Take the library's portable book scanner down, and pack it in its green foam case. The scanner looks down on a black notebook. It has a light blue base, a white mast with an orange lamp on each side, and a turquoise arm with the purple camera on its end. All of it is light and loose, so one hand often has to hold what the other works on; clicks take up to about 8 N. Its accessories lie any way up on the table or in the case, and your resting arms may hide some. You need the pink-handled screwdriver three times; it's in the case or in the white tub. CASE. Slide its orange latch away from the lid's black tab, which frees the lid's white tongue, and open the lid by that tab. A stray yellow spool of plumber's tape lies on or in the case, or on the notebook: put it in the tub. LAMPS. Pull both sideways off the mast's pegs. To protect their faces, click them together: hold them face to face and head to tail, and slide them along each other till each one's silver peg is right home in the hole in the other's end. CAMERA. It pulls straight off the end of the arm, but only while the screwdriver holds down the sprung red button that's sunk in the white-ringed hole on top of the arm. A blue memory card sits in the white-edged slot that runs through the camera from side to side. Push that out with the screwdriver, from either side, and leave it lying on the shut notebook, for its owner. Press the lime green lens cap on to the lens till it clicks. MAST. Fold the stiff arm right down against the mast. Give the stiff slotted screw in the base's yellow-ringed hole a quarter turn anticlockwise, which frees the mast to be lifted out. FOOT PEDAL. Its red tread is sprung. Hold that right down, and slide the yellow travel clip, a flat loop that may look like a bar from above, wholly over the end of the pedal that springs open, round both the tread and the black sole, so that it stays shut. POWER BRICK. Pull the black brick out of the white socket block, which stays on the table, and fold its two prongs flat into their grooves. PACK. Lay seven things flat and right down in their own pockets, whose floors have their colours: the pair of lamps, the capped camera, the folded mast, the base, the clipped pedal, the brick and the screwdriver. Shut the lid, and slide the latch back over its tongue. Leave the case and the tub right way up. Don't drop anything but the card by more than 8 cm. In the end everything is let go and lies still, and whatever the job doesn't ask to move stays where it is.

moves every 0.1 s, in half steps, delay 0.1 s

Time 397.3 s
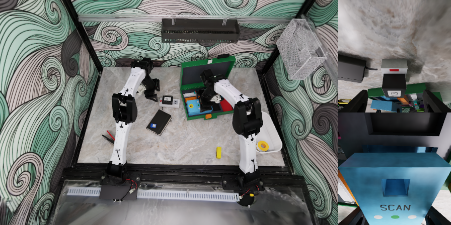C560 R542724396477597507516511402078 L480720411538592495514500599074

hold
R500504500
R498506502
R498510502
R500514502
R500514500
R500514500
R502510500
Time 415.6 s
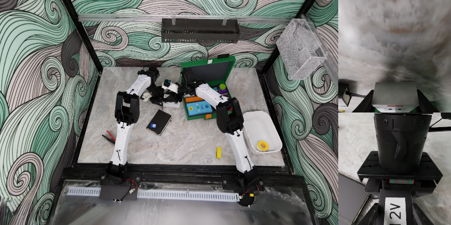C560 R492717408420559510512499599044 L487735410540592495514499599050

R500516508 L491512498499498506490
R500514508 L492512500499498506490
R500514508 L492510500497498507490
R501514508 L491512498497498507490
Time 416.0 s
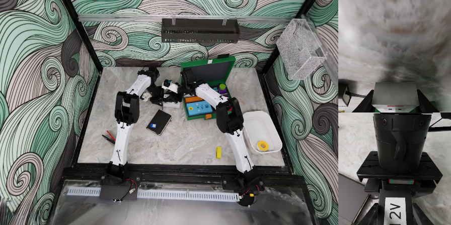C560 R492718408420559510512499599044 L487735410540592495513499599050

R501512506 L492510500499500506490
R502510502 L492510500499500506490
R504508501 L491510498499500506490
R504506499 L491510498499500506490
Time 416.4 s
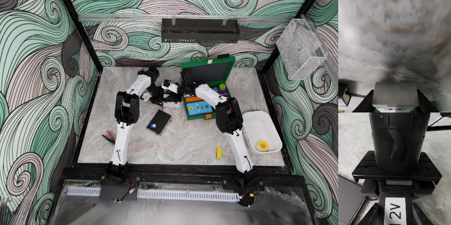C560 R491718409419558511512498599044 L487735410540592495513499599050

R504506499 L492510500499500506490
R504506499 L491510498499500506490
R504506499 L492510500499500506490
R504506499 L491510498499500506490
R504506497 L491510498499500506490
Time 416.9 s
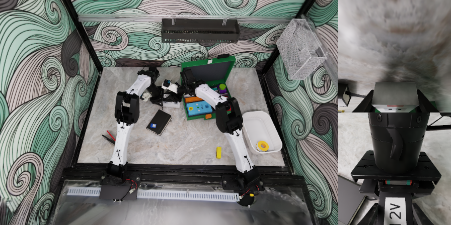C560 R492718409420559511512498599044 L487735410540592495513499599050

R504504497 L492510500499500506490
R504506497 L492510500499500506490
R504504497 L492510500499500506490
R504504497 L492510500499500506490
R523500481 L492510500499500506490
R544494465 L491510498499500506490
R555486437490510492490 L496506499499500504490
R556466418485518486490 L498504500498500500490
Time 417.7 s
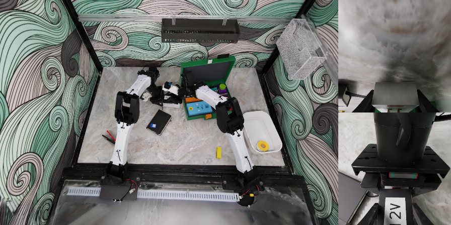C560 R494721407420559512513496599044 L487735410540592495513499599050

R538468432483516487490
R538464440485522485490 L498504500500500500521
R540472433482528481490 L500504500500500500521
R537488434480524481490 L502502500500500500515
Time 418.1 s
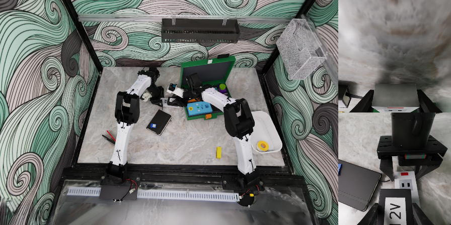C560 R501717399426565517521499598044 L486736409538592495513500599062

R500500500500500500490 L500500500500500500500
R500500500500500500490
R502508498
R506512479491500498490
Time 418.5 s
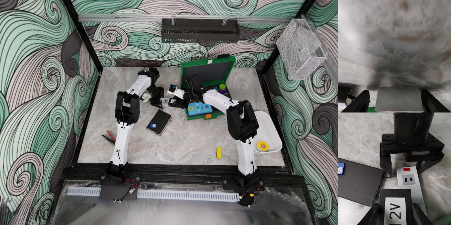C560 R502715397428567520525498597044 L486736409538592494513501599069

R509510482491500498490
R509506484491500498490
R509506484491500498490
R530506462488510492490 L489476504
R547506438485520486490 L479450508
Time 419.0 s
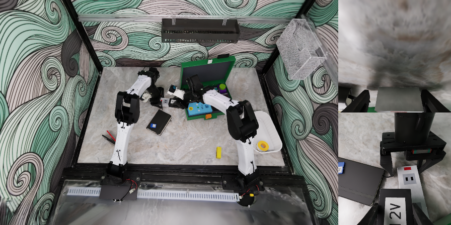C560 R503716396429567520525499597044 L486736409538592494514501599069

R549500438487522486490 L479444508
R549476444491526485490 L469426498502502502500
R545470447493528485490 L461412489506504501500
R541480448491526485490 L468410490508504499500
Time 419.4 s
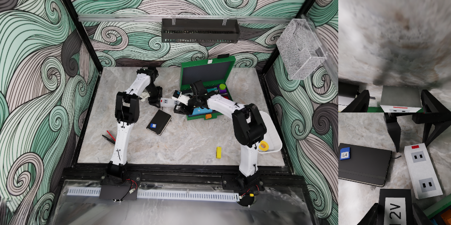C560 R511718387436574522535502594044 L482735408533594490514505599069

R542490443489524484490 L464408472514508501500
R545498445489526484490 L459410455520510507500
R549502438487526482490 L455412443524514510500
R538498450489522486490 L472416481531510502500
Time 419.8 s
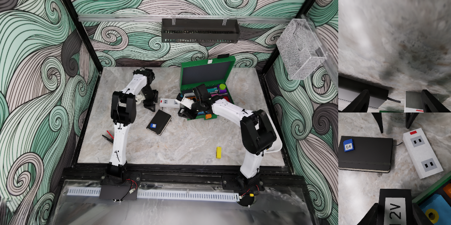C560 R517717380445579526545502589044 L474733398526595484516512598069

R538494454490522488490 L472424491533512504500
R542496452489524486490 L469436485534512506500
R551500438487526482490 L457440465530514509500
R539498448489520486490 L470436483529510505500
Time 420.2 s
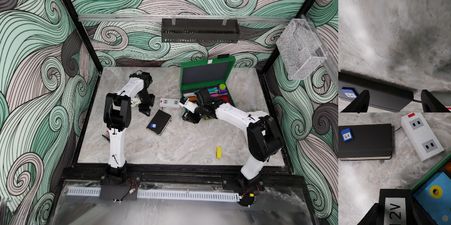C560 R523717373452583528554502584044 L467730388517598486522510597069

R539502450489520486490 L470432491533510504500
R541510450489522486490 L465438486534512506500
R550516440487524482490 L455444464530514511500
R539512450489520486490 L468442484528510507500
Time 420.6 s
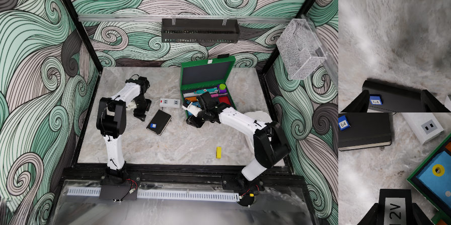C560 R528717367460587529561502579044 L461727379508599490527507596069

R527520469492514489490 L467442486530510507495
R517532481495510493490 L464448480530512509495
R513546483495508495490 L454452460527514511500
R508536488497506496490 L466448480528510507500
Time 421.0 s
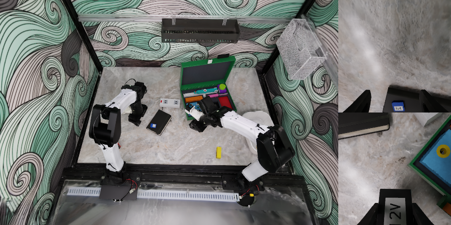C560 R532720362465589528565502576044 L454726370499600494532506594065

R503520495 L467448486530512509500
R498508500 L461454479528512511500
R500508498 L454456460527514513500
R501510496 L465456478526510507500
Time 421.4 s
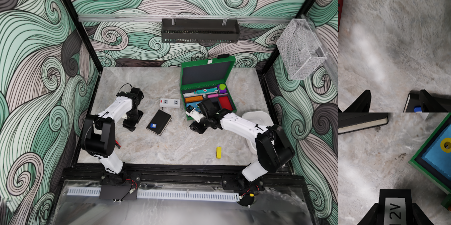C560 R532722362465589529566502575044 L447723361490600499537505593065

R501510494 L466456480526512509500
R503510493 L461460475527512511500
R503510493 L451462456525514516500
R503508495 L465460474524510510500
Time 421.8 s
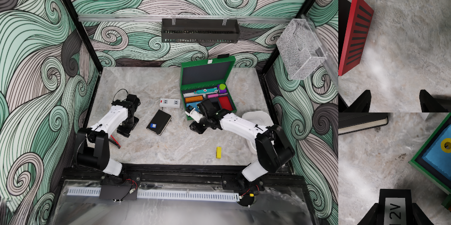C560 R532722362466589529567501574044 L440722353482598504542504590065

R502506498 L463460476524512510495
L462466470521512512495
L458470461519512513500
L464466468521510512500
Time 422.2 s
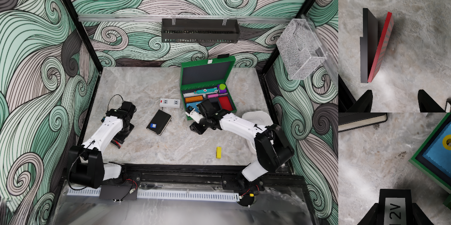C560 R532723361467590528567501574044 L433720345475596511547503588061

L475468484518508507500
L480482493515506505500
L482492501513506502500
L482498503514504501500
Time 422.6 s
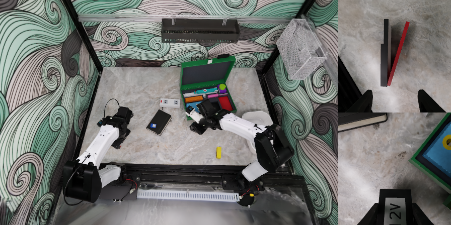C560 R532723361467590528567501574044 L429719340470594513550504587061

L488494512518504499500
L492490520522506498500
L494488521522506498500
L494488521522504498500
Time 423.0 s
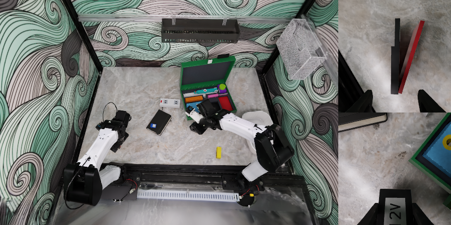C560 R532723361467590528567501574044 L426722337468594512551506586061

L494488523522504498500
L497484525520504498500
L499480527520502498500
L503478528520502496500
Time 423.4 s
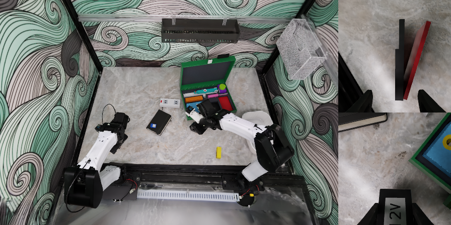C560 R532723361467590528567501574044 L424723336467593513552506585061

L503478526520502496500
L503478526520502496500
L502478524520502496500
L504480522517500495500
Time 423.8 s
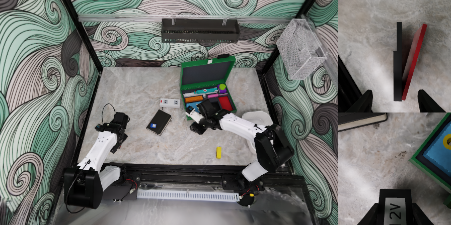C560 R532724361467590528567501574044 L424723337467593516552504585061

L503488516511500496500
L504492509506500497500
L505496507
L505496505
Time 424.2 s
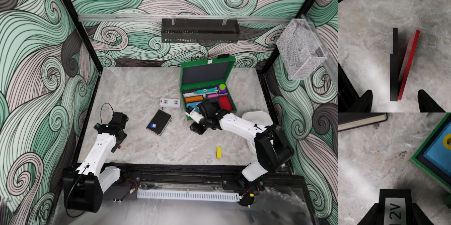C560 R532724361467590528567501574044 L424721338467592520552500585061

L505496505
L505496505
L505496503
L505498503
hold
